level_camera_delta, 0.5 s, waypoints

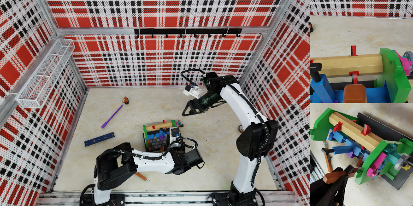R 165 652 471, -66 75 -9, 59 59 54, 78. L 77 740 390, -15 28 95, 99 3 15, 14. Camera 886, 0 77 64, 100 0 0

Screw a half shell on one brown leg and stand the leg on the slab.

R500500500500500500501 L492490516511494499486
